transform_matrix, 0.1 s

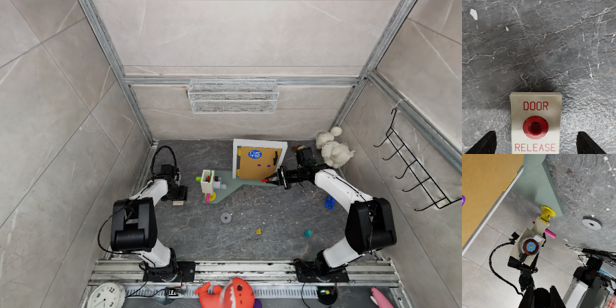R 329 -108 184, 14 85 -51, -83 -18 -52, 15. L 319 326 45, 26 -1 -97, 2 -100 1, 69. Camera -120 63 901, 64 0 -77, 0 -100 0
right matrix: 0.535 -0.834 0.137 0.329 -0.499 -0.181 0.847 -0.108 -0.682 -0.522 -0.513 0.184; gripper: 0.015
left matrix: 0.965 0.018 0.261 0.319 0.020 -1.000 -0.006 0.326 0.261 0.012 -0.965 0.045; gripper: 0.069

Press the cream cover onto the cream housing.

right matrix: 0.535 -0.834 0.137 0.329 -0.500 -0.181 0.847 -0.108 -0.681 -0.522 -0.513 0.184; gripper: 0.000
left matrix: 0.961 0.020 0.275 0.321 0.025 -1.000 -0.017 0.324 0.274 0.023 -0.961 0.036; gripper: 0.070
